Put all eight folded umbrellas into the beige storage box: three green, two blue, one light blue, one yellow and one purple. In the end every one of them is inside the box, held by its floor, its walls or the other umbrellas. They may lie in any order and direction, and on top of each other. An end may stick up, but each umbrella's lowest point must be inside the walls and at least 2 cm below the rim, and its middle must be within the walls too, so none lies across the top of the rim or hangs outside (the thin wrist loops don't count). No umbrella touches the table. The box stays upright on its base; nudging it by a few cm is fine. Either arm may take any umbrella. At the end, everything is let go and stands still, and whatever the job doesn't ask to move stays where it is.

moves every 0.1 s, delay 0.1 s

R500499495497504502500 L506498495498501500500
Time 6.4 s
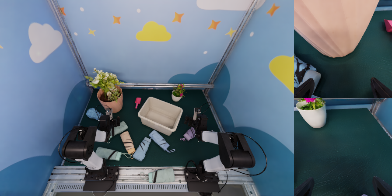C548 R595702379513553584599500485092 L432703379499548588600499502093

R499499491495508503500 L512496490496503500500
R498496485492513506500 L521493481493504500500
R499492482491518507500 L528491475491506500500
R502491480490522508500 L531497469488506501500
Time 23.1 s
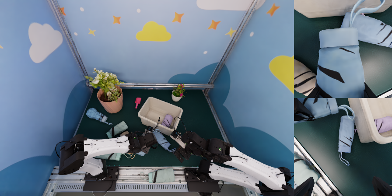C548 R548680314461584537562494578092 L496695324520588543589501455050

R493534452494471496500
R491535453494471495500
R488534454494471495500
R482533458493473494500
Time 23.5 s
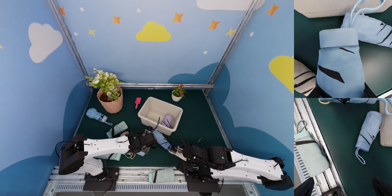C548 R545687301455586524535493593092 L496695324520588543589501455050

R477533461493474494500
R481526471493482495500
R479524474493483495500
R478521476493485496500
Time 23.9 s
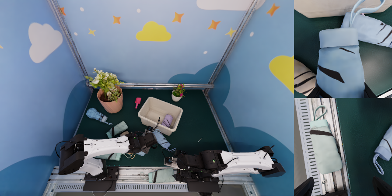C548 R539693294457589514517493598092 L496695324520588543589501455050

R478523476493484495500
R483519479493486497500
R485515481493488498500
R487514483493489498500
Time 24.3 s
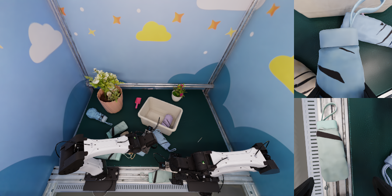C548 R533698291461592509507494600092 L496695324520588543589501455050

R488515483493490497500
R489514484493490497500
R489511485492491498500
R489509485492491499500
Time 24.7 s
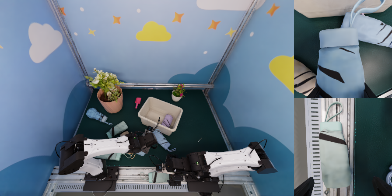C548 R531701290465593506502494600092 L496695324520588543589501455050

R489508485493492499500
R490507486493492499500
R492505487493493500500
R494504488493495500500
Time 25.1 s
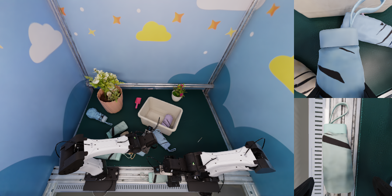C548 R529703289466594503497496600092 L496695324520588543589501455050

R496503489494495500500
R497504490494496500500
R497504490494496500500
R498504490494496500500
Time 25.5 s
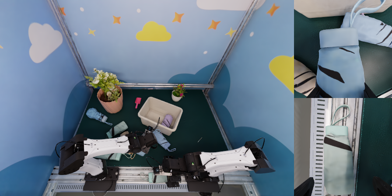C548 R528702288465594502496496600092 L496695324520588543589501455050

R499504491495497499500
R500504493496498499500
R501503496
R501502498
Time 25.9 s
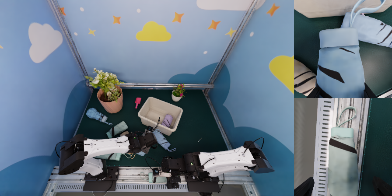C548 R527703286465594497493501600092 L496695324520588543589501455050

R502502500
R502502501
R502502501
R502502501
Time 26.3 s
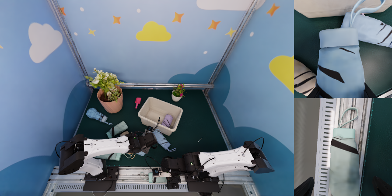C548 R527703285465594496493501600093 L496695324520588543589501455050

R502502501
R502502501
R502502501
R502502501
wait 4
R499505500 L500490504
R497511500 L500480507501499500490
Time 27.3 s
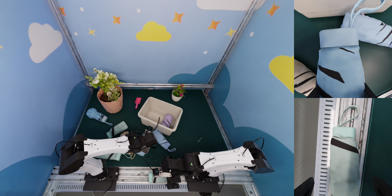C548 R527704285466594496493502600093 L496695324520588543589502455050

R494517500 L501466513
R491520500500499501500 L503455518503499499490
R489519500 L501452521503499499490
R488516499500498503500 L499456523503499501490
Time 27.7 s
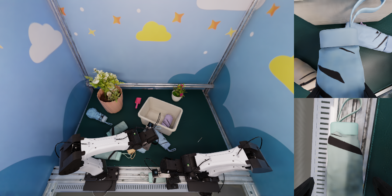C548 R528711286469595496493502600093 L498684328521587545590501456050

R487514499500498504500 L498461526502499503490
R487512499500498504500 L499467526501499504490
R488510499500499504500 L503475530500500505490
R489509499500499503500 L505480533499500506490
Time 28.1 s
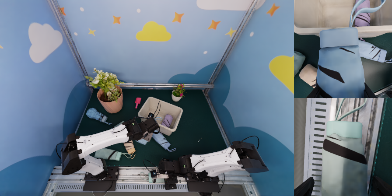C548 R526716286468595496492501600093 L499672337519586548591502458050

R491507499500499503500 L507484538498500505490
R495507499 L510486540497501504490
R497505499500499502488 L511490540496502503490
R498504499500499502488 L512493540496502503490
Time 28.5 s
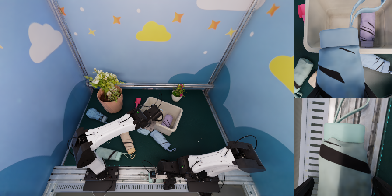C548 R525719286467594496491501600088 L502667350514587547592506461050

R497502500500500502484 L512497540495502503490
R499502500500500501491 L512499540495502503490
R499502500500500500460 L512503541495502503490
R500501501500500500460 L511505540496502503490
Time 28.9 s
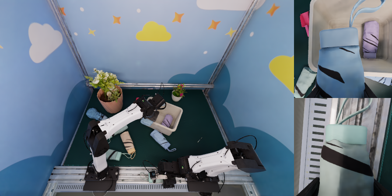C548 R524719285466594495491502600066 L506666362512589545592508461050

R499500501501500500460 L511510539496502503490
R499500500501500500460 L510515538496502503490
R500491500501500500460 L509522536496502503490
R502482501500500500460 L507528533497502503490
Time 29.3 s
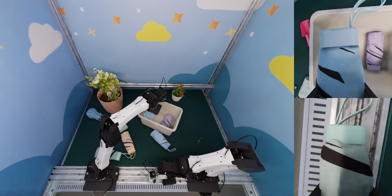C548 R524719285465594495491502600049 L510670377508590543592510461050

R507468501 L505534526497501503490
R509456501 L504538521498501502490
R506454501 L505539516
R506459501 L504541513501501499490
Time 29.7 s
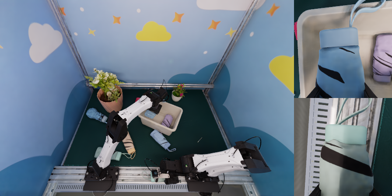C548 R527710286465594495492502600049 L511682382504592540591513460050

R506475500 L503543511
R504485500 L503540511503501498490
R500489499 L504537512504502497490
R495488499 L503536512504502497490
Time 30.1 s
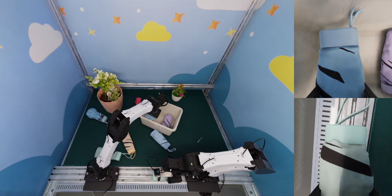C548 R530707286469595496492502600049 L511696382503592538590515459050

R492487499500499504490 L501533511503502497490
R490486499500499504490 L499533511503502498490
R491487499500499504490 L497534511
R493491500500499503490 L495535511
